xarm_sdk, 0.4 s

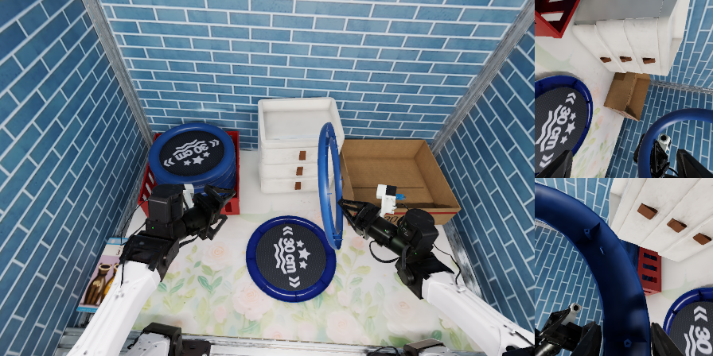R 341 -128 248, 68 72 -15, 17 -35 -92, 37. L 309 183 267, 69 -59 -42, 32 -28 91, 79. Camera -76 72 885, 62 1 -79, 5 -100 3
right.set_servo_cartesian([340.8, -128.4, 247.9, -99.0, -20.9, -40.2])
right.set_gripper_position(359)
left.set_servo_cartesian([309.0, 183.0, 267.2, 115.1, -0.2, 49.5])
left.set_gripper_position(756)

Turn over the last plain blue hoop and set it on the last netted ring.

right.set_servo_cartesian([311.5, -15.9, 266.7, -80.5, -12.4, -41.5])
right.set_gripper_position(228)
left.set_servo_cartesian([245.1, 91.5, 268.4, 98.8, 13.7, 33.2])
left.set_gripper_position(766)
